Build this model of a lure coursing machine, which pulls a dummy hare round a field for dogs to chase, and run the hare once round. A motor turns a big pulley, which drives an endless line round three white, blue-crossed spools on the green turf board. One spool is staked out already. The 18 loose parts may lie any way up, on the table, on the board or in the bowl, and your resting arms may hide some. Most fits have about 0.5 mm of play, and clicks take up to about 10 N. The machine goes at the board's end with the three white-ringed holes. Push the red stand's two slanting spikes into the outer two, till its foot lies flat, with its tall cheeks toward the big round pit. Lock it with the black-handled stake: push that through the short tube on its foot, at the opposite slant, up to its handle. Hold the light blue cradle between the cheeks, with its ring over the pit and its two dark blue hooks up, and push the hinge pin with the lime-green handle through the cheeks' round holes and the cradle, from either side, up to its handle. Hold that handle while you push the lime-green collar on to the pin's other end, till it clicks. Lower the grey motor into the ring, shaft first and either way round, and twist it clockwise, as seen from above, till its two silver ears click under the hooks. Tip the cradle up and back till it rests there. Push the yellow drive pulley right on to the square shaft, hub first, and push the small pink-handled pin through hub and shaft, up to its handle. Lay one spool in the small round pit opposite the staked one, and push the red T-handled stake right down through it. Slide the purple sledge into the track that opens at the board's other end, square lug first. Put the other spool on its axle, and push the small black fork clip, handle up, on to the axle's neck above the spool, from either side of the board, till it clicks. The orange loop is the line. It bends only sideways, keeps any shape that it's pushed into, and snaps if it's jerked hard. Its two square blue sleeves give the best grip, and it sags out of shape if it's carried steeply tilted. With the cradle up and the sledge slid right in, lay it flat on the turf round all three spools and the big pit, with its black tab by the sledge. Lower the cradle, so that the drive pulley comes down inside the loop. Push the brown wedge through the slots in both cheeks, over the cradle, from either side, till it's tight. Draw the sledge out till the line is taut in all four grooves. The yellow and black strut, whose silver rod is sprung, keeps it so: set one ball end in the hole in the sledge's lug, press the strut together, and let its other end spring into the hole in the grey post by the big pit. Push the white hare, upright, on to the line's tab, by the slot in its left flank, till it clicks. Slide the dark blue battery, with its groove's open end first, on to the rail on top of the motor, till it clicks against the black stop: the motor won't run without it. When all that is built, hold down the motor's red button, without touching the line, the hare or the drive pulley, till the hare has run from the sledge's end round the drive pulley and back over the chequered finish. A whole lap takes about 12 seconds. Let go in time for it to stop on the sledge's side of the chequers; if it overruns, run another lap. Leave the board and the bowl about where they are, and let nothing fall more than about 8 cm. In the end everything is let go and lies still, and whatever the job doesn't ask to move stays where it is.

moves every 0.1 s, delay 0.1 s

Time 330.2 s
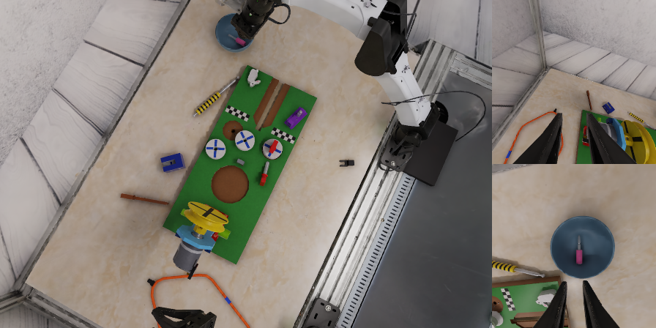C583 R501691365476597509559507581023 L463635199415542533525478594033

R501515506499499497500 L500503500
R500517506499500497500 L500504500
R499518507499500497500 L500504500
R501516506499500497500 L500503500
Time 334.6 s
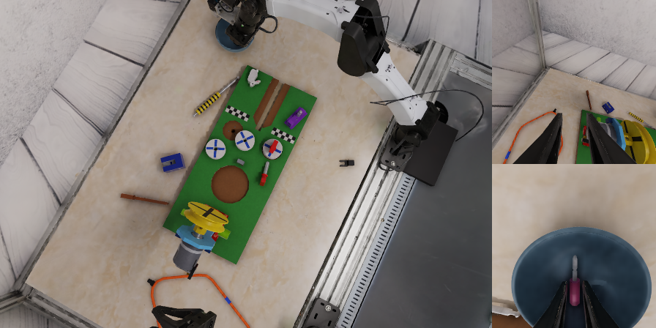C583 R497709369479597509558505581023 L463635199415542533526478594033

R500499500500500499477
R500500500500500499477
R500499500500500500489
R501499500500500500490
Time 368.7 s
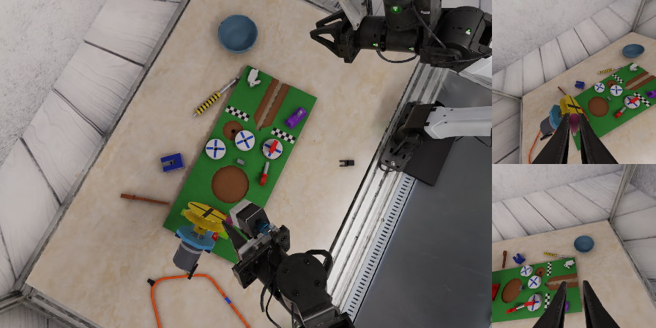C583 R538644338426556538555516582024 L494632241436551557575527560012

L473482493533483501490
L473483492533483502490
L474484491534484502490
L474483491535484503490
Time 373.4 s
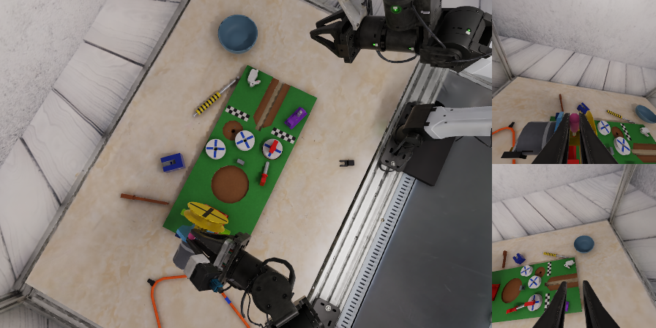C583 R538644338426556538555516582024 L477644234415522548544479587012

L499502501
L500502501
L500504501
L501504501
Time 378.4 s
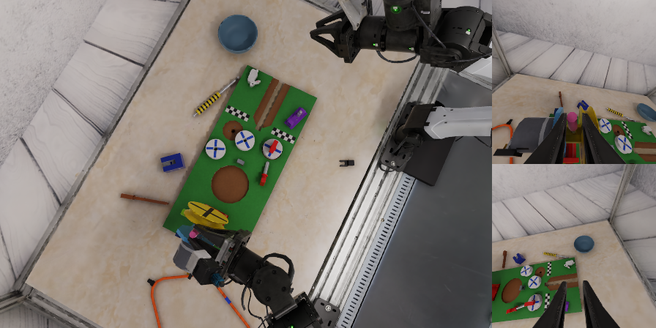C583 R538644338426556538555516582024 L477648235416524548544479587021

L501495495492504487500
L501492495491505484500
L500495492490504481500
L501506492488505479500
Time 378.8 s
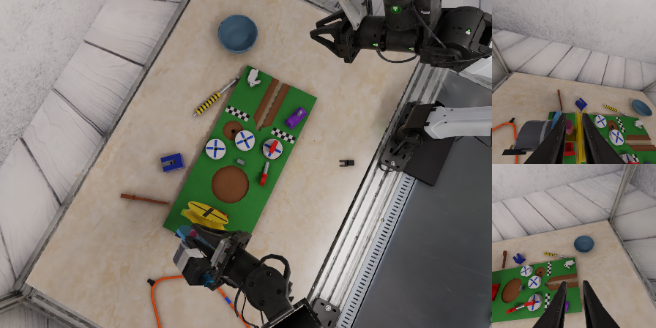C583 R538644338426556538555516582024 L477640235420532550545478586021

L503518494485505477500
L504529494484506475479
L506531494484506475479
L506528493485505475494
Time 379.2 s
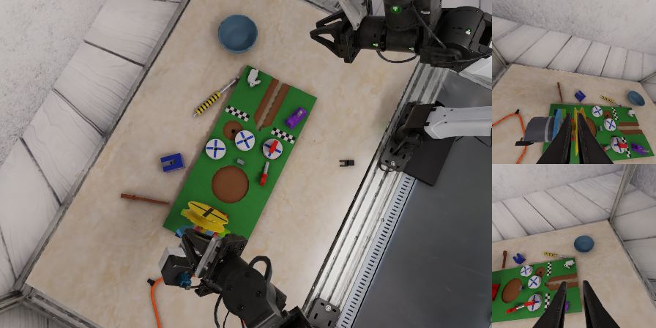C583 R538644338426556538555516582024 L476637235429549550545478586003

L507525493486505476500
L504520495488505478500
L501518495489504479500
L502517495491503484500
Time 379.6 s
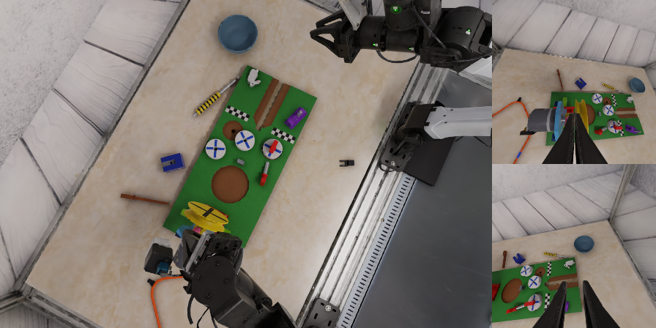C583 R538644338426556538555516582024 L476639235442566547545478587000

L504517494493502489500
L506518493495501492500
L504514494496500495500
L501511495497500496500
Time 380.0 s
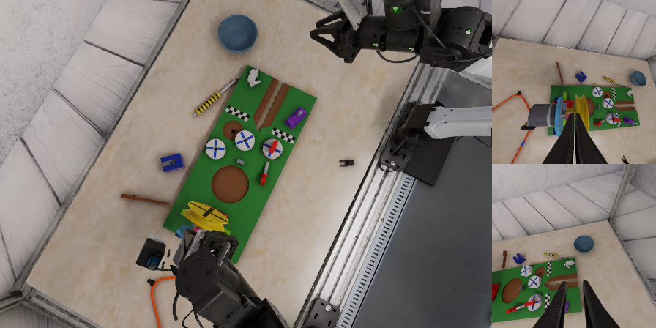C583 R538644338426556538555516582024 L476640235448573545545478587000

L500510496497500497500
L499509496498500497500
L499508498
L499506499
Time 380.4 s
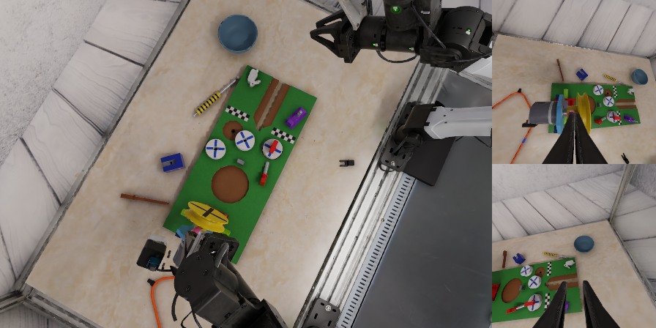C583 R538644338426556538555516582024 L476641234450575544544478587000

L500505500
L500504500
L500503499
L500502499
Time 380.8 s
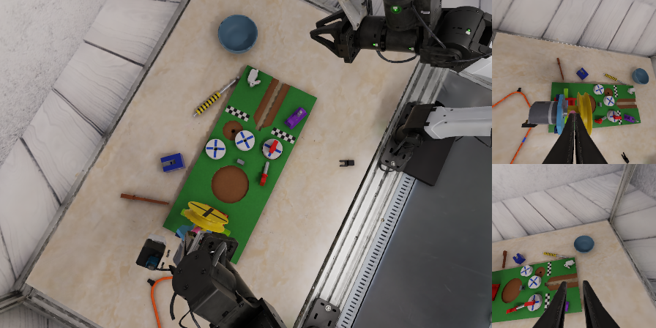C583 R538644338426556538555516582024 L476642234451575544544478587000

hold
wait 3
L500501501
L499503501
L499505501
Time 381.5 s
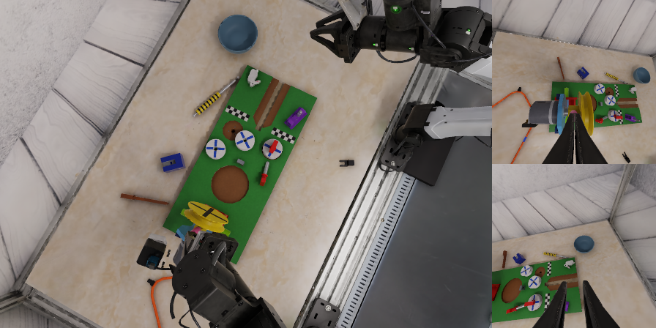C583 R538644338426556538555516582024 L476643234451576543544479587000

L498504501
L498502502
L498501503502499503500
L501503502
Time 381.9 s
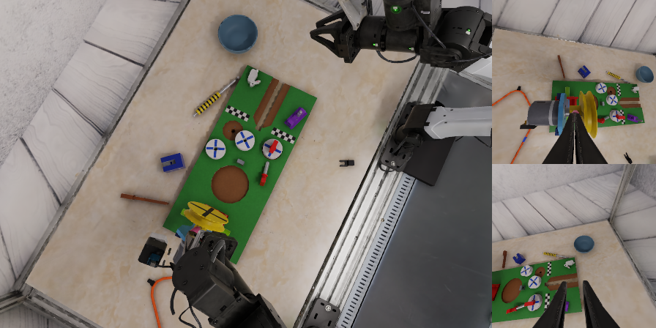C583 R538644338426556538555516582024 L476646234452576543544479587000

L502505501
L504507500
L504509499
L505512498498499498500
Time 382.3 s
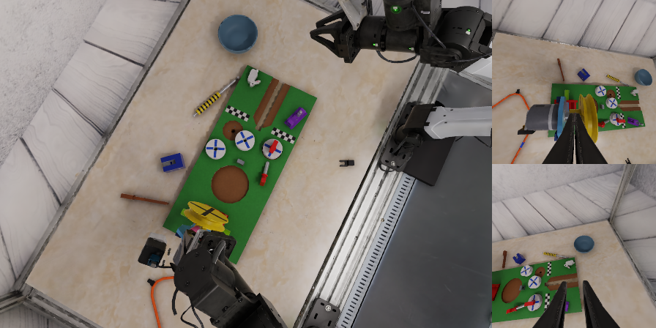C583 R538644338426556538555516582024 L475646234449574544544478587000

L507515497497500497500
L509518496496500495500
L511521495494500494500
L512524495493500492500
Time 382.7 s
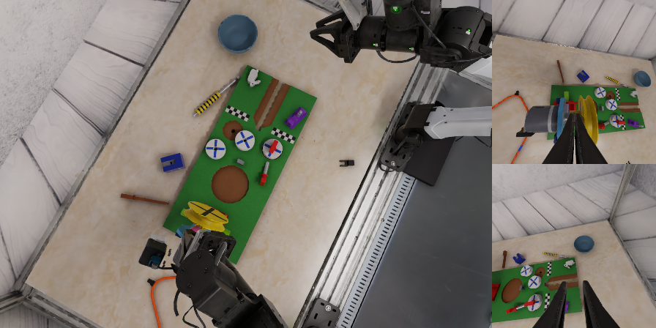C583 R538644338426556538555516582024 L475646234448572545544478587000

L512524495493500492500
L513527494492501491500
L514530493491501490500
L516532493491501489500
L515532493490501490500
L515532492490501490500
L515532492490500490500
L515532492490501490500
L515532492490501490500
L516532492490501489500
L515532492490501489500
L515532492490501490500
L515531493491500490500
L512524494492500492500
L510518495494501493500
L508512496495501494500
L505505497497501496500
L506502497496501496500
L507500497497502496500
L507497497495502492500
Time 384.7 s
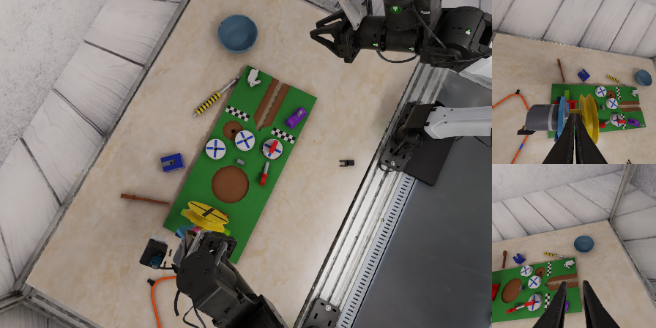C583 R538644338426556538555516582024 L475646234449574544544478587000

L507496497493503488500
L506495496492503485500
L507496494491503484500
L506495494492503485500
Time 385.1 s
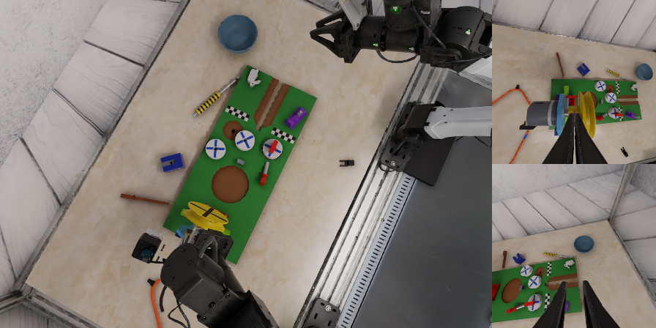C583 R538644338426556538555516582024 L475645234456580542544478587000

L504493497493503487500
L505495497495502491500
L507498496496502494500
L509500495497501496500
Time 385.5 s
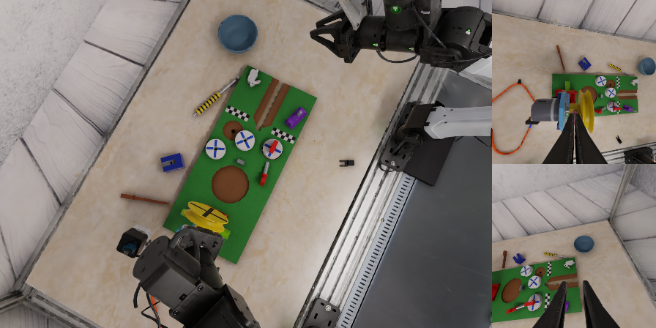C583 R538644338426556538555516582024 L474643234467587537543479588000

L506497497
L503496499
L502495501
L501496501
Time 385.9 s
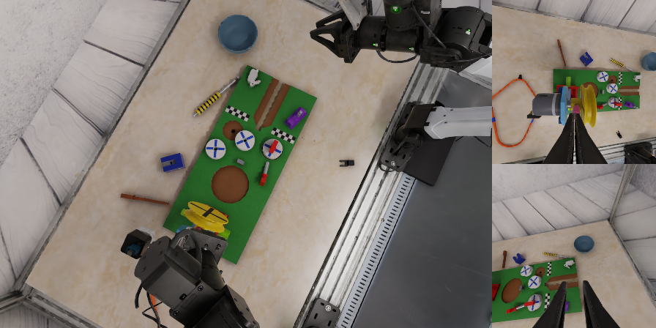C583 R538644338426556538555516582024 L476644233469589535543480588000

L501498501
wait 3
L500501502
L500503502501500500500
L500504502
L501505502
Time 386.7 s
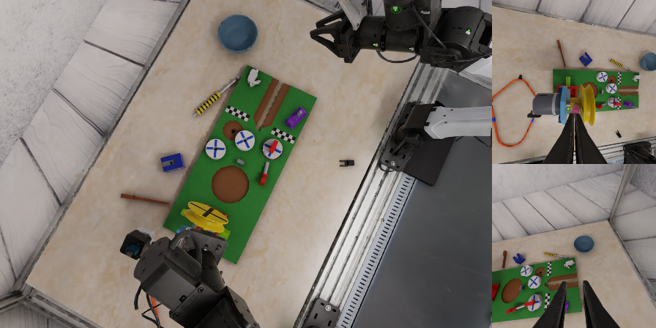C583 R538644338426556538555516582024 L476643233470589535543480588000

L501505502
L502504501
L502502501
L502501501
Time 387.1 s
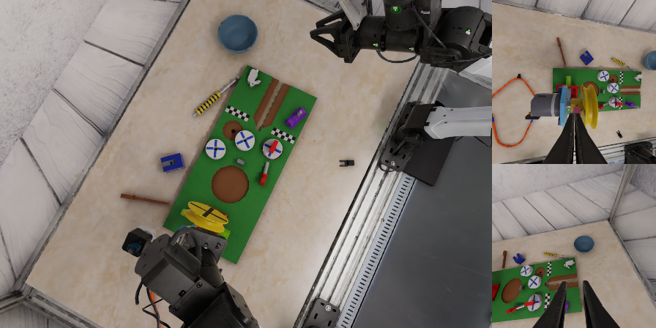C583 R538644338426556538555516582024 L476646233471589534543481588000

L503498501503500501500
L504496500503500501500
L506499498501500500500
L507502497500500498500
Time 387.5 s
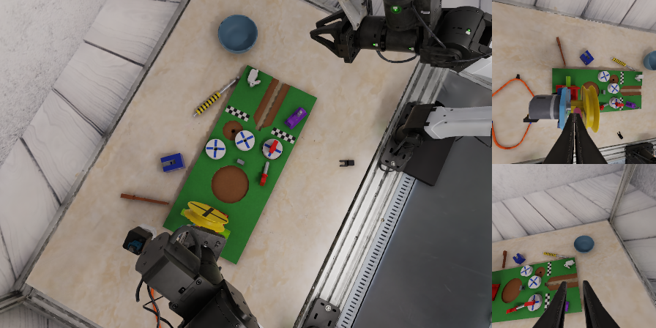C583 R538644338426556538555516582024 L476647233471589534543480588000

L509505496499500497500
L510508495498500496500
L512511494497500495500
L513514493496500494500
L513514492495500494500
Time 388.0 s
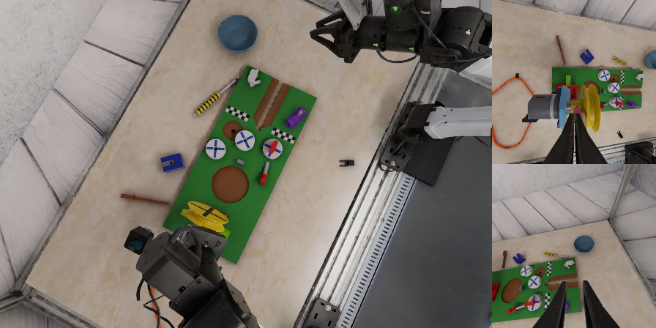C583 R538644338426556538555516582024 L476648233472590534543480588000

L515516491494501493500
L514516491494501493500
L516519490493501492500
L517521489492500491500
L517522489492500491500
L518524488491501490500
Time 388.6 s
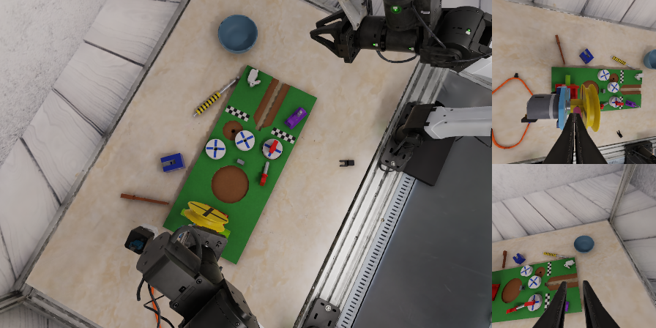C583 R538644338426556538555516582024 L477649233473590534543480588000

L517523489491501490500
L511515494495500493500
L508510496497500496500
L506507497498500497500
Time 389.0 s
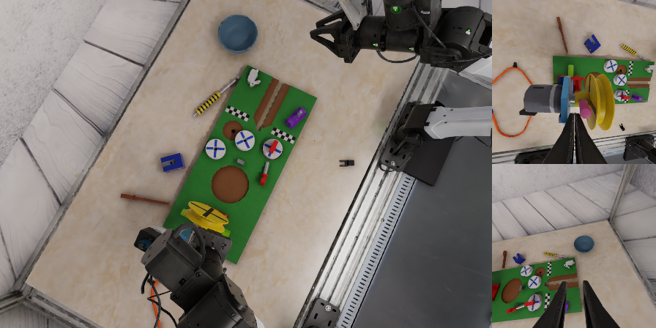C583 R538644338426556538555516582024 L480653231480594528542483589000

L505506498
L505505498
L505505498
L504505498
